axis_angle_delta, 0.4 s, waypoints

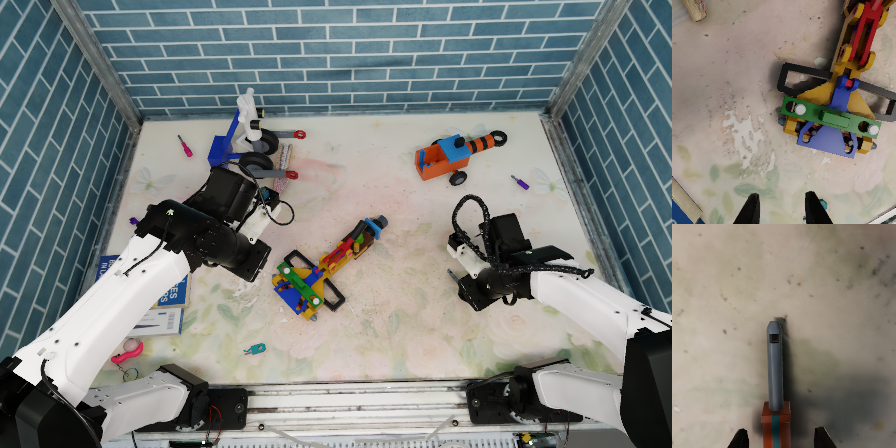R 215 -244 22, 23 13 -96, 49 -87 0, 37. L 232 179 163, 29 -18 -94, -53 -85 1, 28. Camera -100 31 833, 51 0 -86, -2 -100 -1

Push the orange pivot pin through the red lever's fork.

right position: -0.2 0.2 -0.8; rotation: 0.20 -0.89 -0.40 0.7; gripper: 3.7
left position: 0.0 0.0 0.0; rotation: -0.23 -0.74 -0.63 0.3; gripper: 2.8
